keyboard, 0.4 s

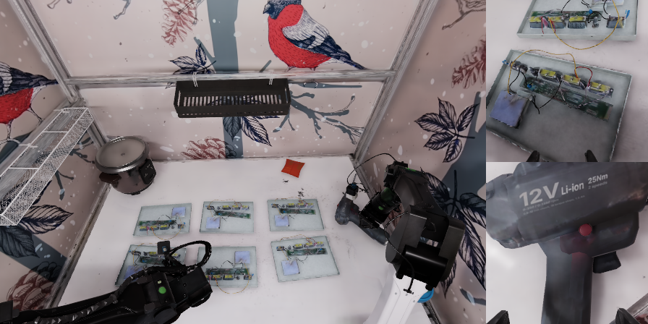R 432 741 447, -8 99 10, 71 -1 71, 71. L -239 708 254, -38 65 65, 92 26 28, 27. Camera 807, -1 71 70, 100 1 0

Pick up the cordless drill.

R> f15 L> x1
